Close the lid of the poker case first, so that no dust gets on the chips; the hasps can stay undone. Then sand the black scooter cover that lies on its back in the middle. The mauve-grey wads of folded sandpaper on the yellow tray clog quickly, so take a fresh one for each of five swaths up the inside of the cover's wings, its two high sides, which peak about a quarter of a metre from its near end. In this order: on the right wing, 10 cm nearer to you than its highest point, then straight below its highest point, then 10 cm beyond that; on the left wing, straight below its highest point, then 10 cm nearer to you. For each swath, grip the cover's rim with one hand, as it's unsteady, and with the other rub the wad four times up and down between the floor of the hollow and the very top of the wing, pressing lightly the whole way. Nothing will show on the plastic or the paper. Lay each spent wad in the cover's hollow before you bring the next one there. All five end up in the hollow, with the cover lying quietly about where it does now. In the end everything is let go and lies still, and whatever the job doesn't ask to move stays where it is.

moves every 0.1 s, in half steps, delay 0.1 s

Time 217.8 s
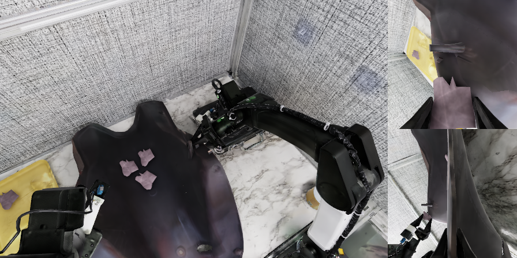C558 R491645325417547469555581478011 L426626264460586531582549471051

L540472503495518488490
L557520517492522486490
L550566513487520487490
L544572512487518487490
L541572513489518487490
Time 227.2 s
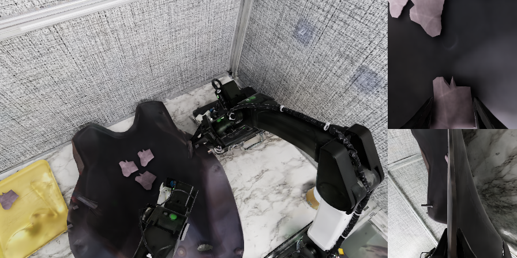C558 R491645325417547469554581478011 L462674281454584527586550491051

L495490501503492502490
L493490500
L494494499
L498500496
hold
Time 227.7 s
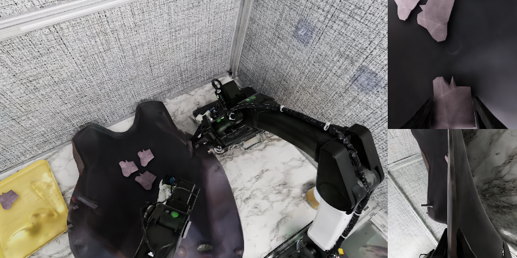C558 R491645325417547469554581478011 L462673282453584528587550496051

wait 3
L502488513505498487490
L503476527511498474490
L507476539516498461490
L509476547521496452490
L517480554525498450490
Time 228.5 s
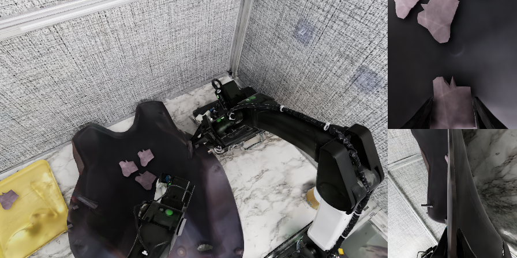C558 R491645325417547469555581478011 L461672283459587528590543500051

L525488552524502451490
L527494541520504458490
L524502530517506468490
L520504521513506475490
L518504520513506478490
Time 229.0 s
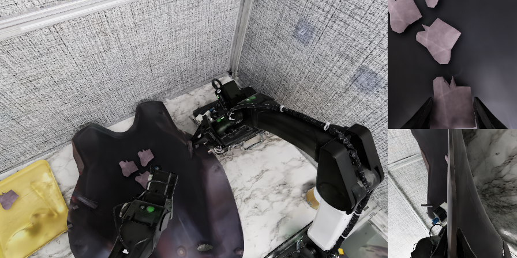C558 R491645325417547469555581478011 L462673290477591535597522507051

L516504521512504479490
L512506519511504481490
L512506519513504482490
L511504513511504486490
L510502511507504488490
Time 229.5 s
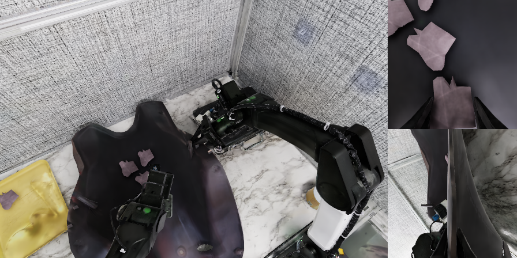C558 R491645325417547469555581478011 L463675292483591539599515507051

L510494511508504491490
L508494510508502491490
L507494509507502492490
L507494509505502491490
L506494506504502493490
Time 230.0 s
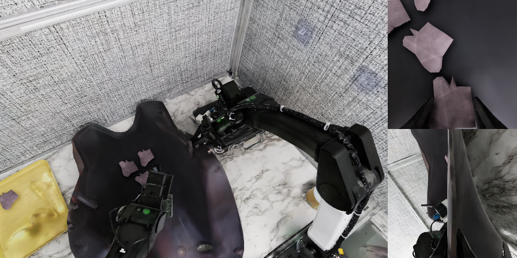C558 R491645325417547469555581478011 L464675293486590540599513507051

L506494506505502496490
L504494505505502496490
L504494505
L502494504
L498496499
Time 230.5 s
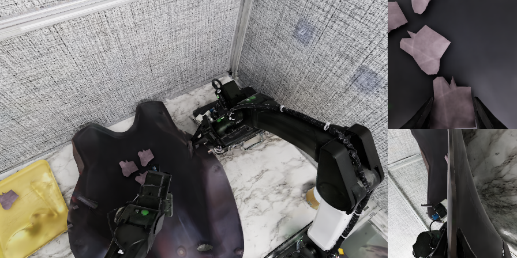C558 R491645325417547469555581478011 L464675294489590542599509507051

L497498498
L498498496
L498500496
L498500496
L498502496
L498502496
L498502496
L498502496
hold
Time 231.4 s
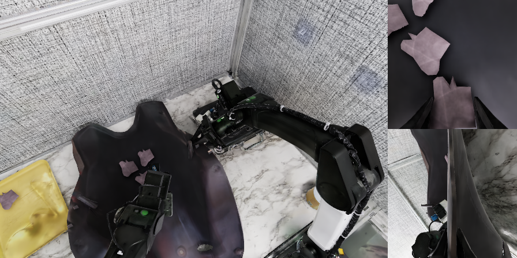C558 R491645325418547469555581478011 L465675294489590543599509507051

hold
hold
hold
L497500501499500502514
L497500501501500503512
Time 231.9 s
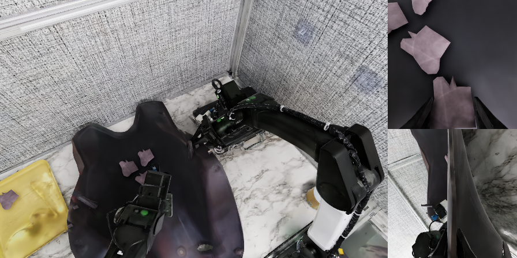C558 R491645325418547469555581478011 L464675293489590542599509507051

L501466514512500500511
L506432529523500497500
L481400544525496496500
L455380557524490498500
L434396561521486501500
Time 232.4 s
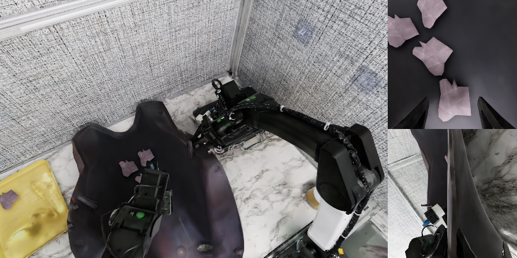C558 R491645325418547469555581478011 L463666296489587548599508508062

L426422551515486502500
L430450536510488503500
L455472525503492502500
L453476528505492503500
L444480532505490503500
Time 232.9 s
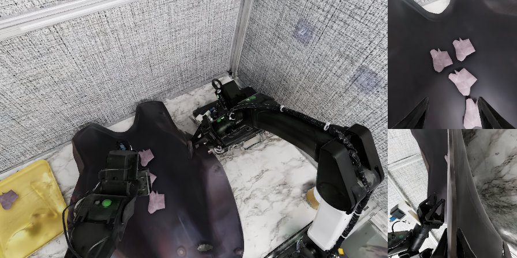C558 R491645325418547469555581478011 L449651305483581556598507520062

L430482536505488503500
L442492531503490502500
L441504530502490501505
L438512526500490500505
L427510529500488500500
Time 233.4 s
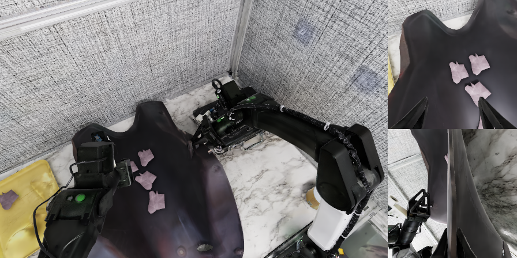C558 R491645325418547469555581478011 L436644308477578559596507528065

L440512527500490500500
L439514524501490498500
L440516523501490498500
L427518525501488498500
L440520523499492497500
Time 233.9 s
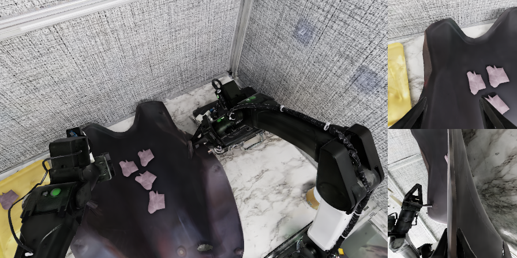C558 R491645325418547469555581478011 L421642310470576558592507538066

L437522521499492497500
L436526518500492496500
L429528518500490496500
L443528518500492496500
L440532518502492497500
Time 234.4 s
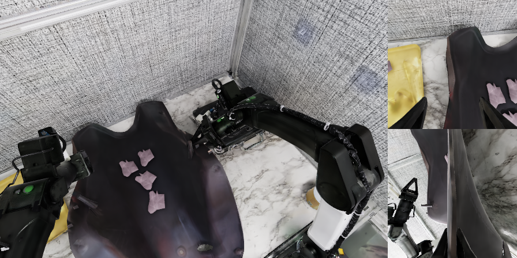C558 R491645325418547469555581478011 L405642310464575555588507547066

L439534517502494497500
L427536517503492495500
L437530521505494496500
L435532520505492496500
L437534521506494497500
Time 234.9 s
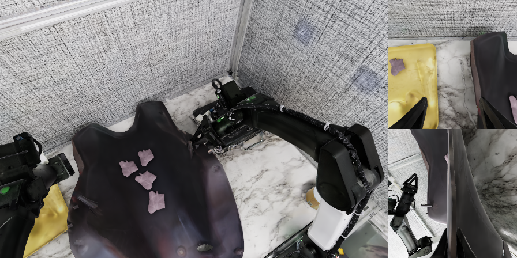C558 R491645325418547469555581478011 L390645308460576551583506555066

L427538522506492497500
L439536520506494497500
L434540517504494498500
L434542517505494499500
L425546516506494497500
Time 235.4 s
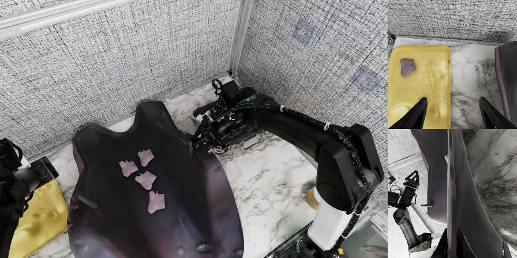C558 R491645325418547469555581478011 L377648306457576549579505562066

L440544516506494497500
L439546513506494497500
L437548512505494499500
L429550514507494500500
L438546515505496499500
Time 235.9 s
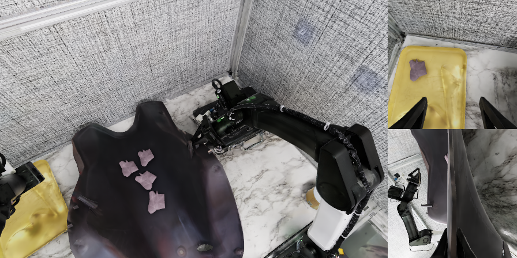C558 R491645325418547469555581478011 L364654303454576546574504567066

L437550509505494499500
L436552506505494499500
L428556504507494500500
L442552508507496500500
L439556506507496500500
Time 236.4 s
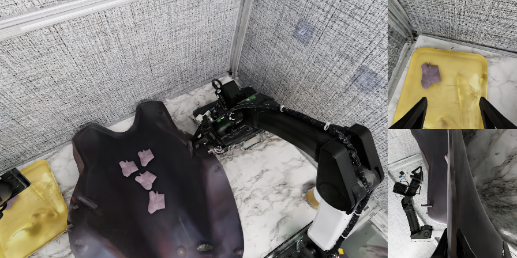C558 R491645325418547469555581478011 L351660299451576542568504573066

L439558506507496500500
L435558508509496501500
L443556506507496500500
L453558509507498500500
L467554517507500500500
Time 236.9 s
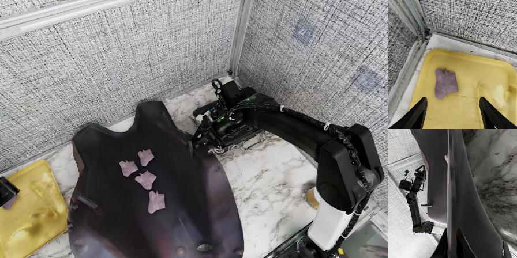C558 R491645325418547469555581478011 L340667295448576540563503577066

L474552524507502500500
L479550525507502500500
L481546521507502500500
L481544517507502500500
L481540517506502501500
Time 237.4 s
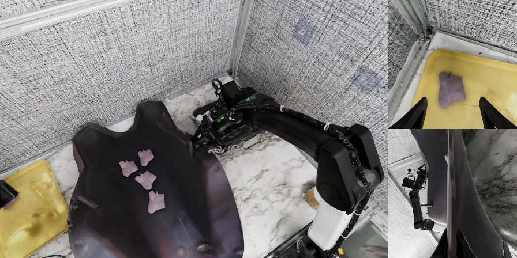C558 R491645325418547469555581478011 L336672295448575540562502578066

L483542518506502501500
L484546519
L487544518
L490540517
L492534518
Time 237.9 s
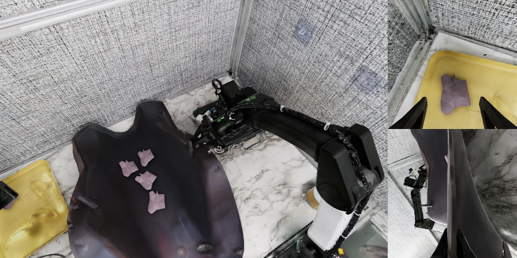C558 R491645325418547469555581478011 L334675294447575540561502579066

L492530518
L493530519
L496528514
L499518509
L499504506
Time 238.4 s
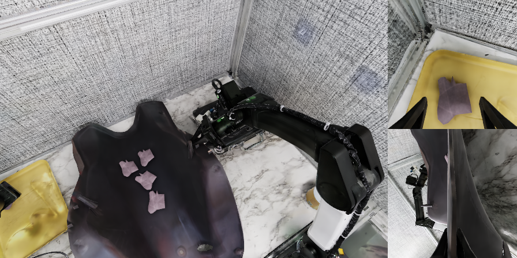C558 R491645325418547469555581478011 L333679296448575541562501578066

L497492505
L498490503
hold
hold
hold
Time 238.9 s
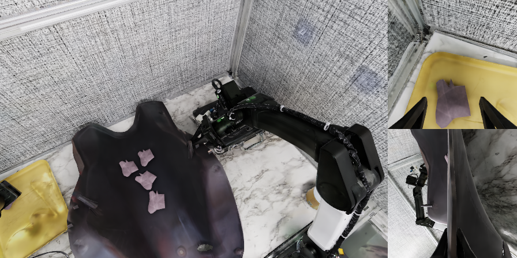C558 R491645325418547469555581478011 L332678297447574543563500578066

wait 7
L498514499
L498522499
L497530501
L497536501
L497536501
L497538501
L498538499
L498538499
L498536499
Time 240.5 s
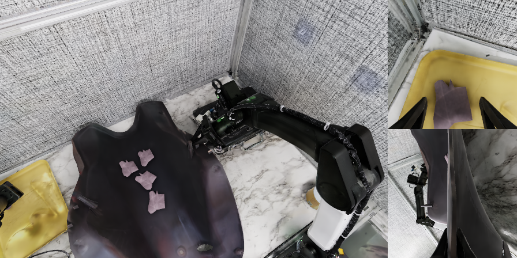C558 R491645325418547469555581478011 L332681297447574543563500578066

L498534499
L499530497
L499526497
L499522497
L499522497
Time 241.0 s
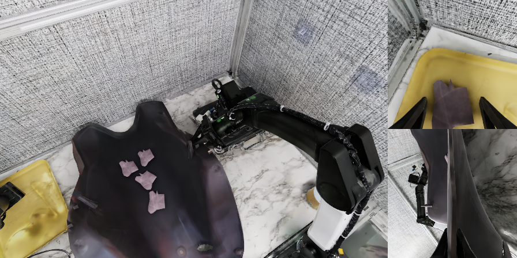C558 R491645325418547469555581478011 L332683297447573543563500578066

L499522497
L499520497
L499516497
L499508497
hold
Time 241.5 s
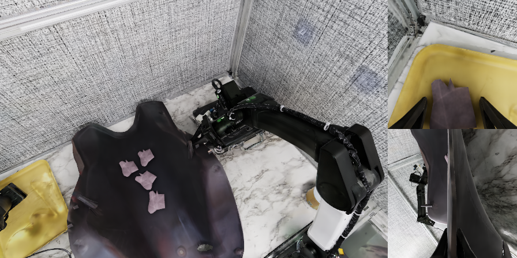C558 R491645325418547469555581478011 L332686297448574542563500578066

hold
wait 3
L500500500500500500460
L500500500500500500460
L522460499496502500460
L544418500491504499460
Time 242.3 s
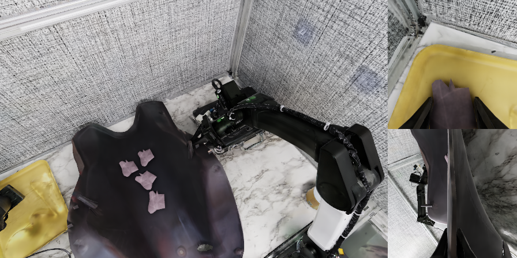C558 R491645325418547469555581478011 L332686297447574542563500578052

L577390499486508501460
L600360499482512503490
L583366509490510506490
L586360511492512509490
L593372499489512510490
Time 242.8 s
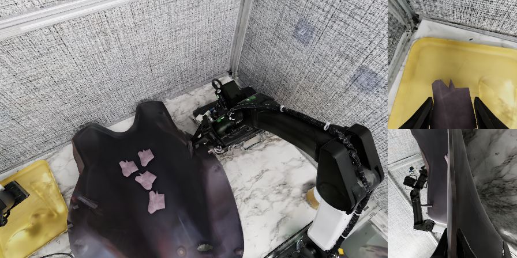C558 R491645325418547469555581478011 L344675298451578538567506574052

L613380485483514509490
L620370482482514510490
L588388489489512510490
L591392487491512511490
L598398476489514510490
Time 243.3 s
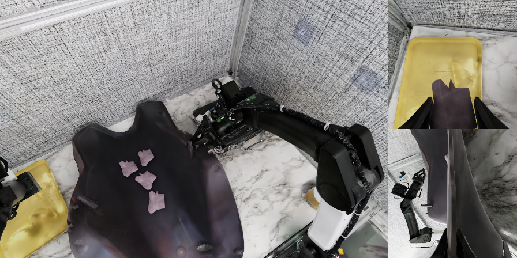C558 R491645325418547469555581478011 L364659298451580536574515566052

L601406467487512511490
L597398474493514512490
L594398479497514512490
L565418480498510511490
L561426476497508510490
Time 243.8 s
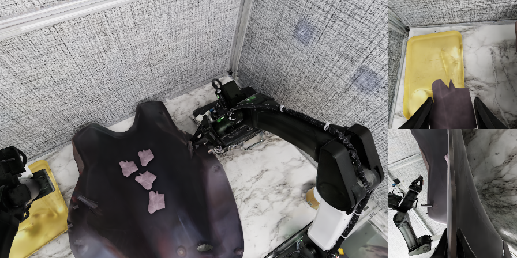C558 R491645325418547469555581478011 L381648296451580536579523557052

L566428474497510510490
L581424469497512510490
L566424474501510510490
L570418476503512511490
L570422472503512511490
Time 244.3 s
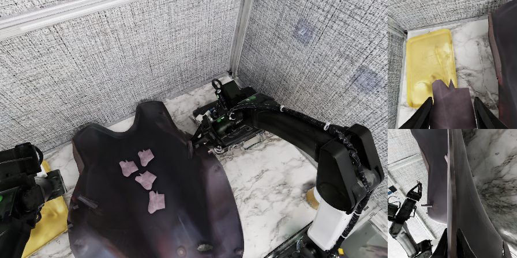C558 R491645325418547469555581478011 L393641294451579537582527550052

L579424468500514512490
L564432470501510510490
L569432473503512511490
L570438467501514510490
L582438463501516510490
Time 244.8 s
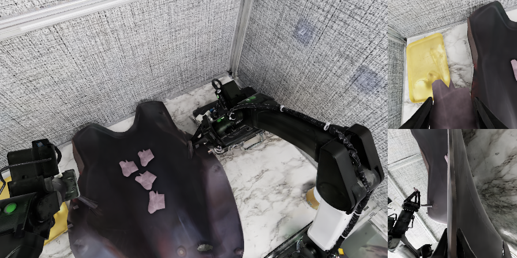C558 R491645325418547469555581478011 L406634293451577541585531542052

L566440467502512508490
L569444466504514509490
L570454464501514510490
L582460460499516509490
L566458467502514508490
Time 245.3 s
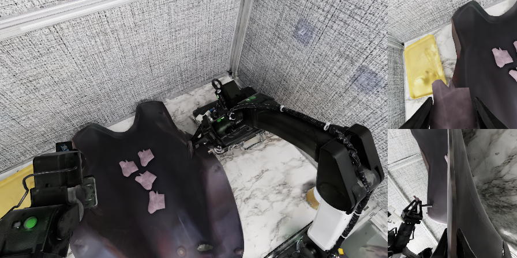C558 R491645325418547469555581478011 L420630289453576545588535532052

L565468464500514507490
L566478460499514506490
L574488458496516507490
L561484464499512506490
L556490464500512504490
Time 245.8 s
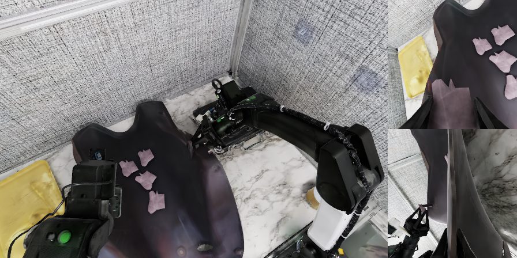C558 R491645325418547469555581478011 L436632286457577547590539518052

L554498460500510504490
L562508458498512503490
L552496468502510501490
L551498469502510501490
L549504468503508499490
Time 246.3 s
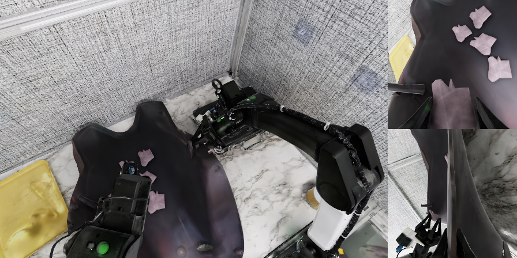C558 R491645325418547469555581478011 L448639281461580545590542504052

L555514463500510500490
L547504472503508499490
L545506471503506499490
L543512470504506498490
L548526461501508498490
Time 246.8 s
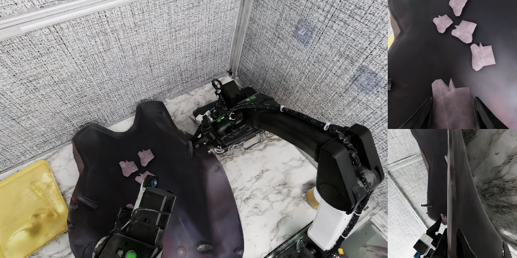C558 R491645325418547469555581478011 L457648275463582543590543493052

L540512468503506499490
L538510471504506498490
L538514471504506498490
L544530461499508497490
L537518469501506498490
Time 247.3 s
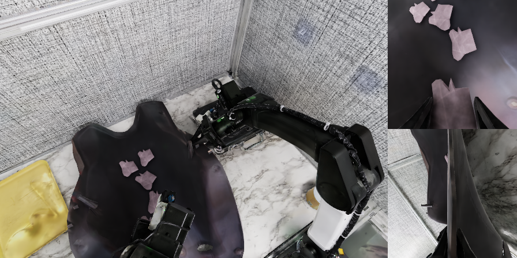C558 R491645325418547469555581478011 L465658269465585540588544484052

L534522474502504497490
L530526476502504497490
L531534472499504497490
L530532473497504498490
L523518485
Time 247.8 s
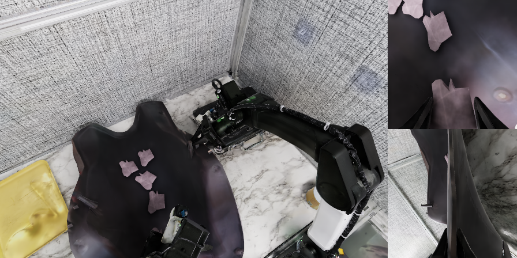C558 R491645325418547469555581478011 L471666263467586539587544476052

L516518489
L513516489
L512518488499500497490
L512516488
L511514490
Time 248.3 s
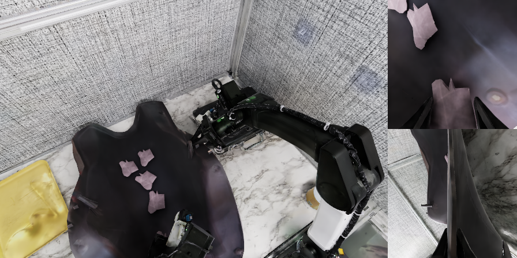C558 R491645325418547469555581478011 L473672261468586539586544475052

L511512490
L512512491
L511512490
L510506492
L508500491
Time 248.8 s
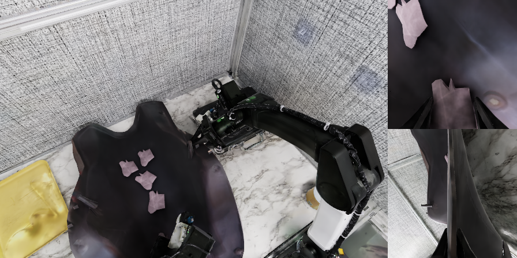C558 R491645325418547469555581478011 L474675261468587539586543474052

L507496492
L507494492
L505494491
L505494491
L502494492
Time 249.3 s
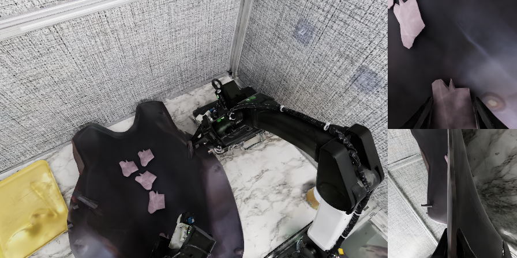C558 R491645325418547469555581478011 L475676261469586539587543475052

L500494493
L499494495
L499494497
L501494498
L502494501
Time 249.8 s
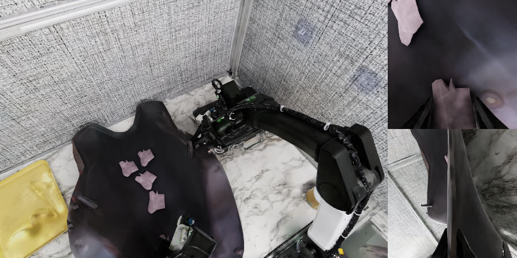C558 R491645325418547469555581478011 L475676259468587538587543475052

L501494503
L501494503
L501494503
L501494503
hold
hold
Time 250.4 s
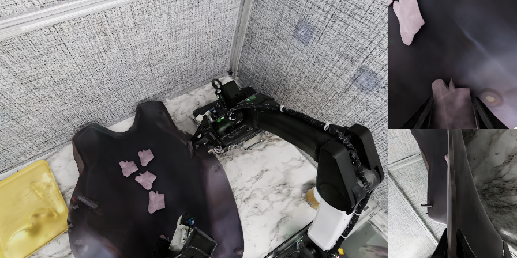C558 R491645325418547469555581478011 L475675259468587538587543475052

hold
L496516495496502502490
L490532489491502504490
L468522479492508518490
L450508471492514533490
L443480471498518543490
L435456473498520550490
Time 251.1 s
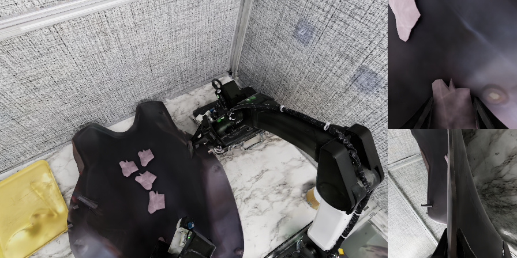C558 R491645325417547469555581478011 L473676257466586539584546472052

L435438476500522551490
L444428481501522545490
L444432476501522542490
L444440474498522538490
L446448470497522533490
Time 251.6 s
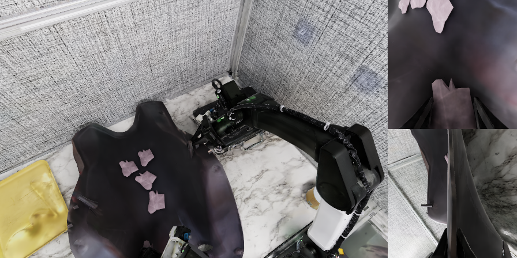C558 R491645325417547469555581478011 L464664254454576546569563465052

L448448470497520528490
L452448472500520523490
L452448474502520520490
L449454472504520516490
L448456474504518514490
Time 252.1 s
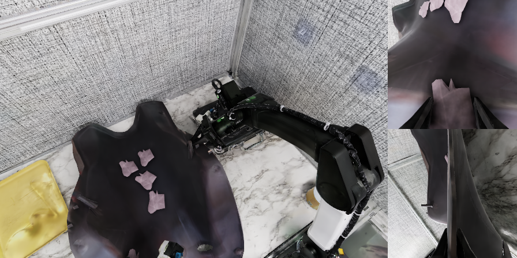C558 R491645325417547469555581478011 L457652248454570555558570459051

L449462472504520509490
L453466470506522506490
L453480465504526500490
L458488466505528499490
L456500469506528494490
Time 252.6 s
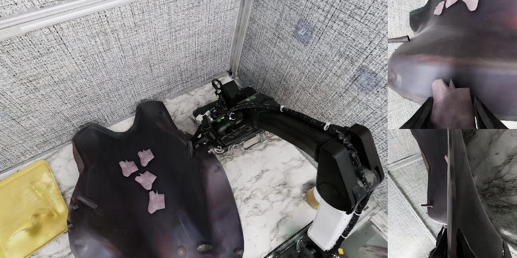C558 R491645325417547469555581478011 L445643240460565565554574460051

L457506475505530491490
L506494497503534490490
L559476521506538490490
L588474536503540490490
L574488548508524491490
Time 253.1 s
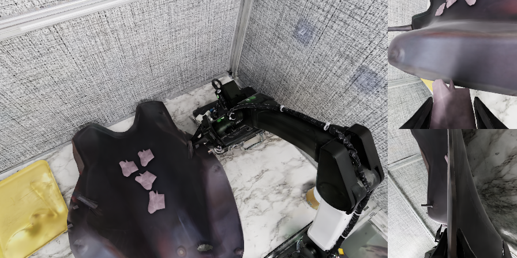C558 R491645325417547469555581478011 L441642234473564572552572455051

L554506558511510493490
L551522567513504494490
L545532561511506490490
L537532555511506486490
L543532546500496481490
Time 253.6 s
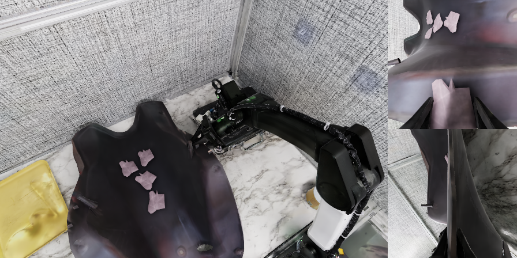C558 R491645325417547469555581478011 L452648242483567573548570447051

L555536544487488478490
L553540543481476482490
L546536544480468483490
L532530540485462486490
L524524538489460491490
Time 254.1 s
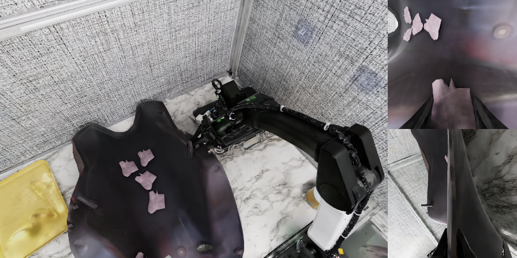C558 R491645325417547469555581478011 L461658247483578560557558442051

L521530531490462494490
L517534526489462496490
L513538522491462495490
L510544518490462497490
L509550512490464497490
